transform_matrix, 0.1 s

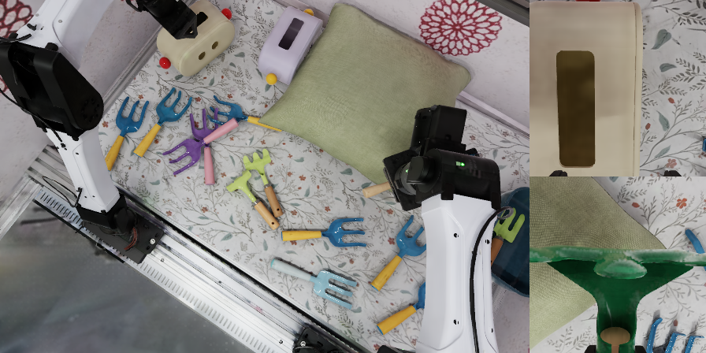R 405 -191 173, 25 -14 -96, -62 -78 -5, 18. L 474 415 158, 31 -9 -95, -25 -97 1, 55. Camera 159 -10 756, 17 11 -98, 53 -85 0
right matrix: 0.739 -0.625 0.251 0.405 -0.612 -0.779 -0.137 -0.191 0.281 -0.052 -0.958 0.173; gripper: 0.018
left matrix: 0.918 -0.249 0.308 0.474 -0.232 -0.969 -0.089 0.415 0.320 0.010 -0.947 0.158; gripper: 0.055

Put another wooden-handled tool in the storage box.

right matrix: 0.839 -0.483 0.250 0.426 -0.463 -0.876 -0.139 -0.261 0.286 0.001 -0.958 0.167; gripper: 0.000
left matrix: 0.918 -0.249 0.308 0.474 -0.232 -0.968 -0.091 0.414 0.321 0.012 -0.947 0.158; gripper: 0.056
